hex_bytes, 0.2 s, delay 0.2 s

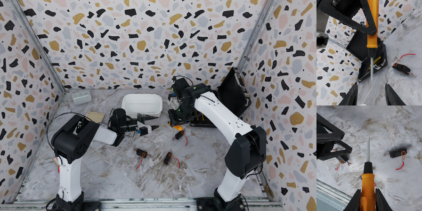R 90 654 457, -26 96 10, 91 21 35, 20. L 7 702 498, 98 3 19, 9 79 -61, 43. Camera 855, 2 75 66, 100 -3 0

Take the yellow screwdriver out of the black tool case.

800800800800800800FFF8097FD86D8008008009F3
